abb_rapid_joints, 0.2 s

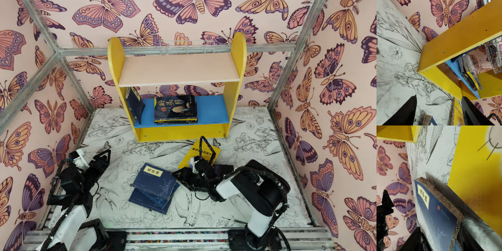R joints 42 99 26 43 -20 74, 250 5 49, 37 81 -46, -12 -45 -89, 48. L joints 17 50 10 28 31 -50, 301 307 167, 96 -24 -17, 0 -57 82, 59. Camera -130 -55 882, 64 0 -77, -1 -100 -1
T_ROB_R: MoveAbsJ [42.3,99.4,26.4,43.5,-20.2,73.7], vmax, fine, tool0;
T_ROB_R: g_MoveTo 48.4;
T_ROB_L: MoveAbsJ [17.4,49.6,10.0,27.6,30.9,-49.9], vmax, fine, tool0;
T_ROB_L: g_MoveTo 59.3;

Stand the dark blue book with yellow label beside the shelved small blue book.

T_ROB_R: MoveAbsJ [42.6,102.2,26.2,43.1,-20.0,73.3], vmax, fine, tool0;
T_ROB_R: g_MoveTo 34.8;
T_ROB_L: g_MoveTo 59.7;
